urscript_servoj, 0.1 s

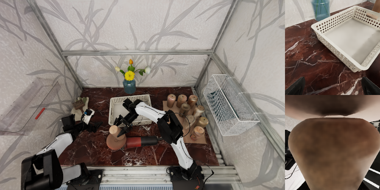R joints 43 127 104 -63 -78 95, 203 112 197, -66 73 -20, -74 -67 1, 57. L joints 17 75 30 1 46 33, 328 274 127, 68 -55 -48, -62 -78 1, 95. Camera -91 -45 878, 64 -1 -76, -4 -100 -1
servoj([0.7554, 2.2112, 1.8165, -1.1083, -1.3654, 1.6536]) # right
rq_move(101) # right
servoj([0.2921, 1.3086, 0.5314, 0.0166, 0.7981, 0.5797]) # left
rq_move(0) # left

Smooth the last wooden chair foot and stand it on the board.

servoj([0.7452, 2.1755, 2.0926, -1.3856, -1.3437, 1.6526]) # right
rq_move(210) # right
